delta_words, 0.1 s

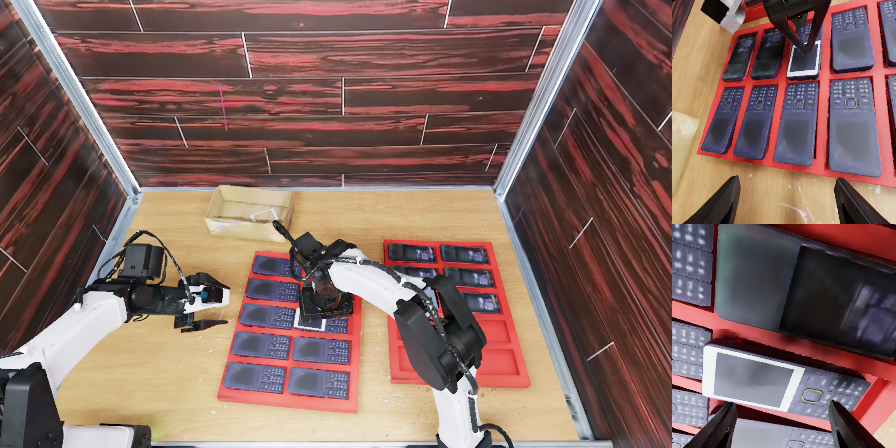R -39 817 396, -13 99 3, 98 13 18, 63. L -255 754 391, 71 66 26, 4 33 -94, 65. Camera 879, -1 77 63, 100 1 0

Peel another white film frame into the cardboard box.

R right 2 down 3 away 1 tipnear 2 cw 15 tipleft 1 close 34 L right 0 tipaway 0 close 1
